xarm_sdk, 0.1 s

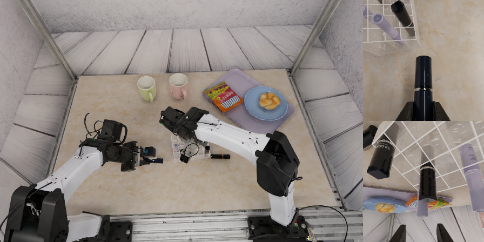R 326 -56 134, 48 -31 -82, 53 85 -1, 33. L 236 156 90, 12 -63 -77, -98 2 -17, 20. Camera -83 26 873, 53 -1 -85, -3 -100 -1
right.set_servo_cartesian([326.5, -55.8, 134.1, -179.4, 35.2, 148.2])
right.set_gripper_position(295)
left.set_servo_cartesian([236.5, 155.7, 90.0, -167.1, -38.1, -99.4])
left.set_gripper_position(177)

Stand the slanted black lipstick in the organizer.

right.set_servo_cartesian([312.7, -83.4, 150.1, -184.4, 28.5, 137.0])
right.set_gripper_position(299)
left.set_servo_cartesian([240.8, 137.7, 118.7, -163.7, -25.8, -107.7])
left.set_gripper_position(71)
